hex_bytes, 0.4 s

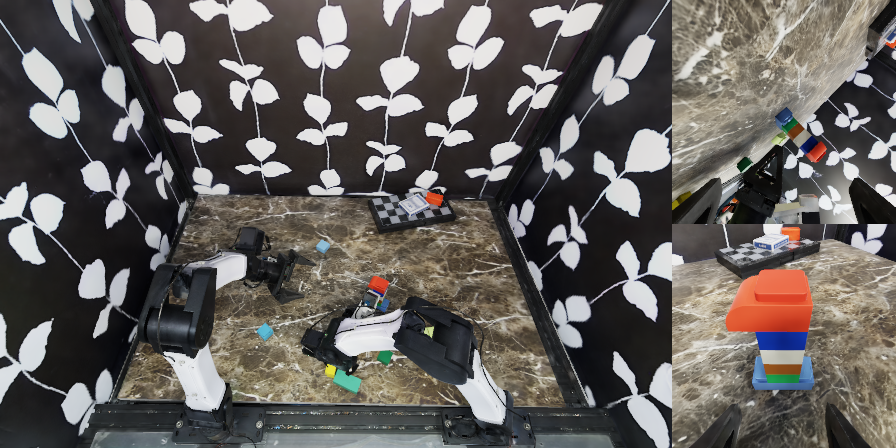R 105 842 388, 44 40 80, 87 1 -48, 60. L -74 802 462, 84 53 11, 34 -68 65, 92. Camera 898, 1 77 64, 100 -1 0

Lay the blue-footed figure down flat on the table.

8007F97F68037F98035718027FD802800800800049
